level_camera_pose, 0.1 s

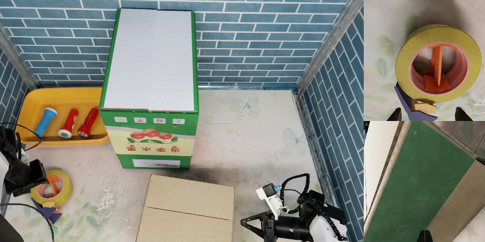R 215 817 162, -86 48 19, 52 75 41, 0. L -415 847 274, 5 100 2, 87 -5 49, 53. Camera 963, 3 85 52, 100 -4 0
R554704290414548519552575541000 L396712318505600502587495549053

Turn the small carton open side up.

R552708288413544524550572549000 L418704313528596496569483570063
